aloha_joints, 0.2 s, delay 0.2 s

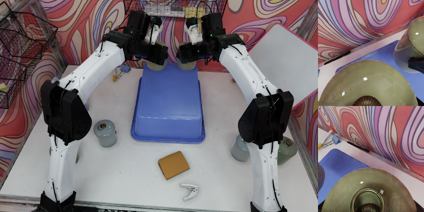R joints 19 130 135 -44 -10 -8, 571 -76 245, 67 40 -62, 51 -86 0, 80. L joints -25 123 127 -42 3 2, 540 49 260, 70 -36 -62, -46 -89 0, 80. Camera -123 -3 736, 64 4 -77, 6 -100 0
[-0.433, 2.155, 2.222, -0.730, 0.045, 0.039, 0.86, 0.338, 2.275, 2.357, -0.775, -0.171, -0.131, 0.85]

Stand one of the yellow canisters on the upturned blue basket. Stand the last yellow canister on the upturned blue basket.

[-0.420, 2.331, 2.415, -0.792, 0.024, 0.012, 0.71, 0.329, 2.275, 2.229, -0.698, -0.195, -0.165, 0.71]
